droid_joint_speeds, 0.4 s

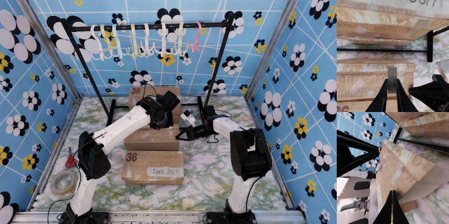R joints 10 107 69 -37 -66 -11, 335 -93 137, -5 92 -40, 46 -33 -82, 0. L joints -45 123 123 -67 -14 -47, 383 -21 186, 43 -8 -90, 5 -99 11, 17. Camera -118 -51 879, 64 1 -77, 0 -100 -1

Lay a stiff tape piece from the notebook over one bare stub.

[0.00, -0.01, -0.01, 0.02, 0.00, 0.03, 1.00, -0.08, 0.11, 0.05, 0.03, -0.03, -0.01, 0.86]
